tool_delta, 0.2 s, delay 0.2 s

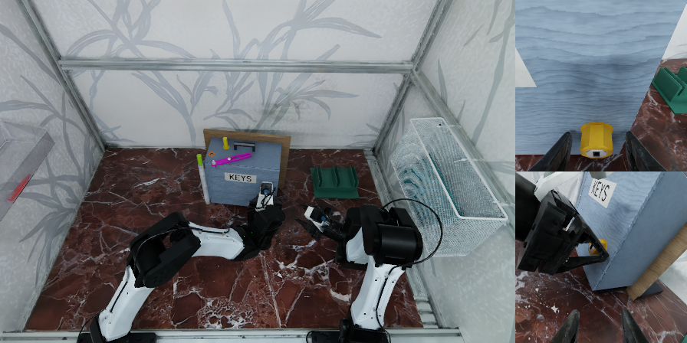R 151 801 514, -81 11 58, 49 -40 77, 36. L 44 789 559, 11 27 96, 99 -1 -11, 51. Camera 902, 1 76 65, 100 -2 0

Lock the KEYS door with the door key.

R500500500500500500501 L486475454501489510501
